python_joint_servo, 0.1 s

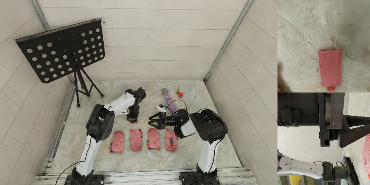R joints 16 115 34 83 -73 93, 293 -52 140, 1 100 -1, -2 -1 -100, 51. L joints -35 130 107 -67 0 -116, 358 52 57, -1 0 -100, 99 -17 -1, 48. Camera -106 53 902, 63 -4 -78, -3 -100 3
right.servo_j([0.277, 2.013, 0.595, 1.455, -1.268, 1.623])
right.gripper.move(0.051)
left.servo_j([-0.605, 2.274, 1.874, -1.177, -0.003, -2.019])
left.gripper.move(0.048)

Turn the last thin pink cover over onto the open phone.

right.servo_j([0.277, 2.013, 0.595, 1.455, -1.268, 1.625])
left.servo_j([-0.567, 2.291, 1.781, -1.066, -0.005, -1.977])
left.gripper.move(0.047)
